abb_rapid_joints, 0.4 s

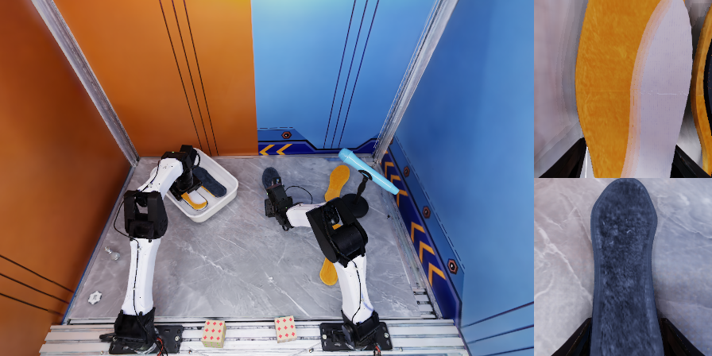R joints 29 123 70 6 14 15, 474 -93 13, 71 9 -70, 13 -99 0, 60. L joints -6 147 132 -68 -11 -50, 521 284 28, 14 19 -97, 71 -70 -3, 72. Camera -129 -56 878, 65 0 -76, -1 -100 -1
T_ROB_R: MoveAbsJ [28.8,122.6,69.5,6.0,14.3,15.4], vmax, fine, tool0;
T_ROB_R: g_MoveTo 60.1;
T_ROB_L: MoveAbsJ [-6.0,146.5,131.7,-67.9,-11.4,-49.8], vmax, fine, tool0;
T_ROB_L: g_MoveTo 71.6;

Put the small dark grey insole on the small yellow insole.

T_ROB_R: MoveAbsJ [29.7,115.6,60.8,18.7,17.7,12.5], vmax, fine, tool0;
T_ROB_R: g_MoveTo 41.7;
T_ROB_L: MoveAbsJ [-8.5,140.2,137.1,-77.8,-10.7,-52.3], vmax, fine, tool0;
T_ROB_L: g_MoveTo 71.2;
